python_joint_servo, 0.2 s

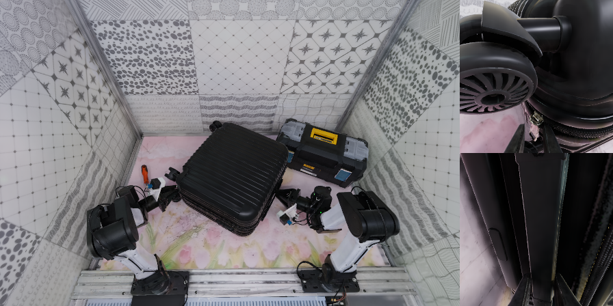R joints 2 101 17 63 -50 -107, 319 -160 76, 56 79 -25, 15 20 97, 22. L joints 25 96 26 37 74 33, 330 286 106, 63 -76 -15, -77 -64 3, 16. Camera -104 58 895, 62 -1 -78, -1 -100 0
right.servo_j([0.039, 1.767, 0.304, 1.092, -0.881, -1.876])
right.gripper.move(0.022)
left.servo_j([0.441, 1.681, 0.453, 0.637, 1.284, 0.572])
left.gripper.move(0.016)

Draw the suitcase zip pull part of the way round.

right.servo_j([0.057, 1.772, 0.324, 1.078, -0.853, -1.862])
right.gripper.move(0.000)
left.servo_j([0.427, 1.684, 0.449, 0.664, 1.276, 0.552])
left.gripper.move(0.011)
